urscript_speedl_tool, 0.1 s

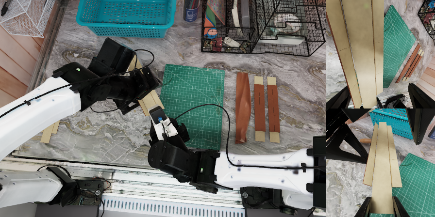R -35 612 198, -38 44 81, 89 -6 45, 29. L -67 584 273, 48 84 25, 74 -54 40, 86. Camera 721, -3 93 36, 100 4 0

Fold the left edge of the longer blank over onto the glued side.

speedl(in_tool([0.001, -0.006, -0.002, -0.26, -0.02, -0.52]), a=5) # right
rq_move(255) # right
speedl(in_tool([0.000, 0.001, 0.027, 0.46, -0.01, 0.01]), a=5) # left
rq_move(1) # left
